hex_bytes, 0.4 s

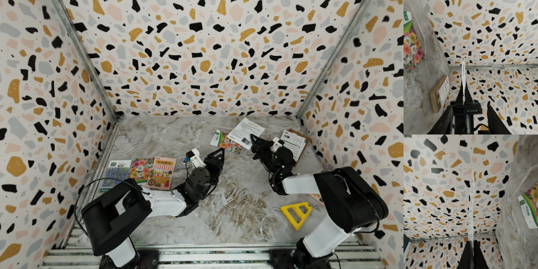R 236 611 499, -36 1 93, -11 99 -5, 5. L 86 585 391, 49 1 87, 1 -100 1, 39. Camera 795, 1 77 64, 100 -1 0

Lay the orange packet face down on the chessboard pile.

A488467E77CE90278FFFF800800800800800800934
